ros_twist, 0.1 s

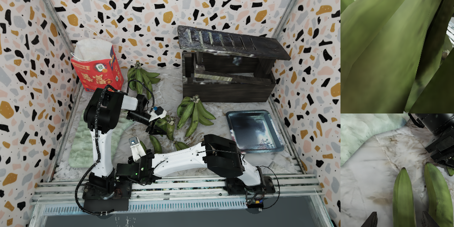R 136 163 75, 74 18 -65, 32 -94 10, 51. L 275 51 49, -31 -89 -34, -95 27 15, 61. Camera -179 46 851, 56 -2 -83, -3 -100 0

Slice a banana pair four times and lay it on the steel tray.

right_twist: {linear: {x: 0.018, y: -0.018, z: -0.104}, angular: {x: -0.11, y: 0.00, z: -0.02}}
right_gripper: {position: 0.049}
left_twist: {linear: {x: 0.000, y: -0.001, z: 0.003}, angular: {x: 0.00, y: 0.00, z: 0.00}}
left_gripper: {position: 0.055}
